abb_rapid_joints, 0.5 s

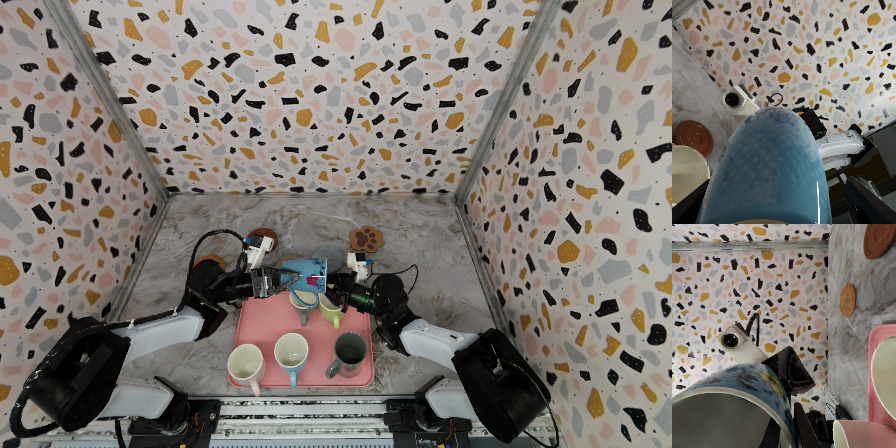R joints 32 76 22 53 -34 91, 254 -33 212, 41 91 0, 0 0 -100, 9. L joints -29 80 29 58 53 -66, 239 20 252, 15 -99 9, -51 0 86, 92. Camera -137 -56 886, 65 -2 -76, -1 -100 2
T_ROB_R: MoveAbsJ [32.3,75.7,22.5,52.6,-34.2,90.8], vmax, fine, tool0;
T_ROB_R: g_MoveTo 8.8;
T_ROB_L: MoveAbsJ [-29.0,80.2,29.5,58.1,52.6,-66.1], vmax, fine, tool0;
T_ROB_L: g_MoveTo 92.2;

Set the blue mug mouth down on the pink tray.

T_ROB_R: MoveAbsJ [32.3,75.7,22.5,52.6,-34.2,90.7], vmax, fine, tool0;
T_ROB_R: g_MoveTo 0.0;
T_ROB_L: MoveAbsJ [-33.7,82.5,31.6,56.7,45.9,-64.3], vmax, fine, tool0;
T_ROB_L: g_MoveTo 88.7;
